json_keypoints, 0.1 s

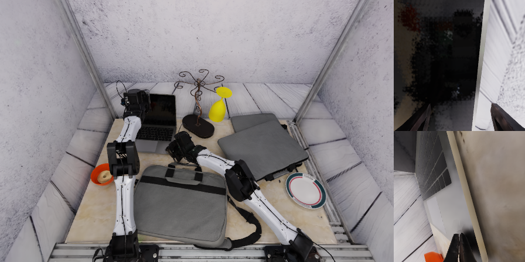R 493 217 20, 45 69 -57, -31 -48 -82, 0. L 728 339 196, 96 -5 -29, 29 -2 96, 70. Camera -128 63 876, 66 0 -75, 0 -100 1
{"right": {"points": [438.0, 134.4, 88.2, 495.6, 221.7, 28.5, 489.4, 212.2, 12.0]}, "left": {"points": [612.8, 345.2, 230.4, 740.5, 338.3, 239.1, 714.7, 339.8, 152.8]}}

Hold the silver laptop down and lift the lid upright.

{"right": {"points": [436.0, 132.5, 95.3, 494.3, 221.6, 37.4, 483.5, 205.1, 10.7]}, "left": {"points": [603.0, 345.5, 233.4, 729.8, 338.5, 239.6, 705.8, 340.0, 158.8]}}
